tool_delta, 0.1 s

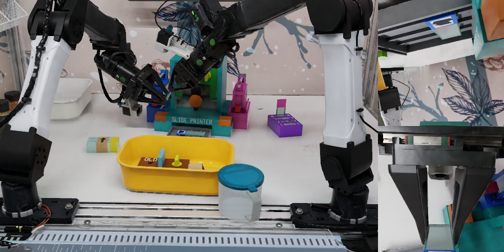R -31 309 1053, -60 69 41, 39 -20 90, 42. L -65 357 1079, 83 49 -25, 39 -20 90, 25. Camera 467, 0 37 93, 100 0 0

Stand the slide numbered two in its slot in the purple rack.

R499502517500502500499 L500500500500500500495
